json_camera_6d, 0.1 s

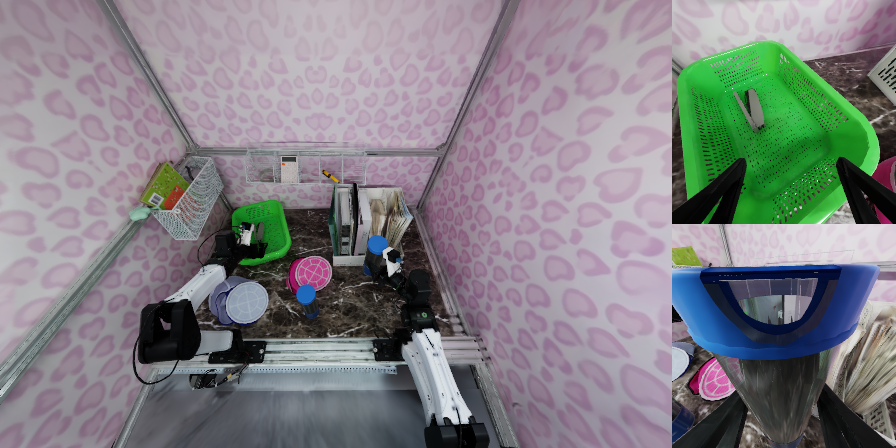R 143 124 728, -54 -57 62, 84 -42 34, 62. L -357 85 895, 17 -23 96, 98 14 -14, 91. Camera 885, -1 -64 -77
{"right": {"position": [0.143, 0.124, 0.728], "rotation": [-0.061, -0.704, -0.707, 0.840, -0.419, 0.345], "gripper": 0.062}, "left": {"position": [-0.357, 0.085, 0.895], "rotation": [0.103, -0.962, -0.254, 0.979, 0.143, -0.143], "gripper": 0.091}}

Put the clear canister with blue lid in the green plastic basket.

{"right": {"position": [0.143, 0.124, 0.728], "rotation": [-0.061, -0.705, -0.707, 0.841, -0.417, 0.343], "gripper": 0.021}, "left": {"position": [-0.330, 0.121, 0.868], "rotation": [0.161, -0.957, -0.242, 0.948, 0.218, -0.232], "gripper": 0.091}}
